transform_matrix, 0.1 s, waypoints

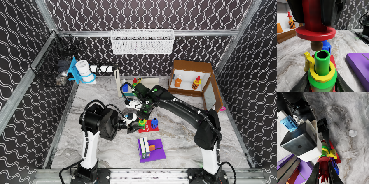R 288 40 158, 11 25 -96, 93 -37 1, 16. L 285 40 59, 8 -99 -10, -100 -8 0, 44. Camera -122 51 888, 62 1 -78, 0 -100 -1
right matrix: 0.355 0.929 0.105 0.288 0.895 -0.370 0.249 0.040 0.271 0.006 -0.963 0.158; gripper: 0.016
left matrix: 0.009 -0.997 0.082 0.285 -0.103 -0.082 -0.991 0.040 0.995 0.000 -0.104 0.059; gripper: 0.044

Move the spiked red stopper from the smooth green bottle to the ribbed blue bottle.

right matrix: 0.354 0.930 0.099 0.285 0.899 -0.368 0.238 0.037 0.258 0.005 -0.966 0.172; gripper: 0.000
left matrix: 0.023 -0.996 0.082 0.284 -0.105 -0.084 -0.991 0.042 0.994 0.014 -0.106 0.054; gripper: 0.033
